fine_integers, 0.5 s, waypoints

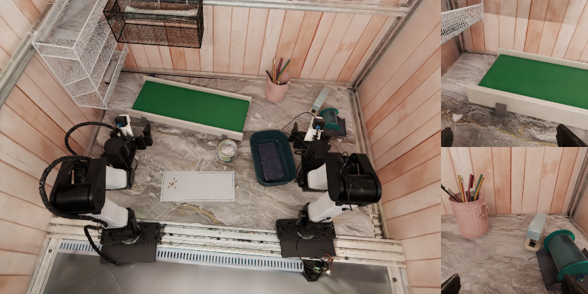R 356 -351 122, 97 -20 -15, -20 -98 0, 93. L 375 305 118, 97 -6 -22, -5 -100 7, 93. Camera -151 0 942, 46 -2 -89, -3 -100 0
35615,-35059,12166,22784,-2299,19495,9340,37524,30536,11844,23903,155,19031,9340

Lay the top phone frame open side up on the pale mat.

33273,-32326,12423,25463,-1503,16417,9340,37524,30536,11844,23903,155,19031,9340
